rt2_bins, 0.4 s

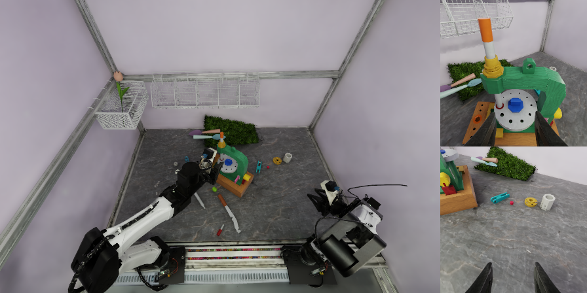R 220 -363 130, 79 46 -41, 51 -86 1, 42. L 315 66 255, 78 -58 -24, -59 -81 1, 40. Camera -113 59 888, 63 -1 -78, -2 -100 0

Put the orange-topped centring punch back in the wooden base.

0 128 128 128 128 128 128 136 166 127 176 128 129 131 142
